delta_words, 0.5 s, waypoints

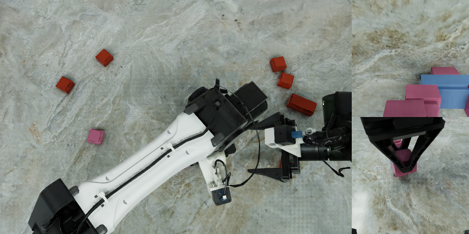R 168 657 131, -91 42 5, 6 1 100, 90. L 56 661 126, -1 100 0, -97 -1 -26, 31. Camera 742, 0 96 29, 100 0 0

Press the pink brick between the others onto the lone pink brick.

R right 0 tipaway 0 open 1 L up 6 tipright 1 open 25
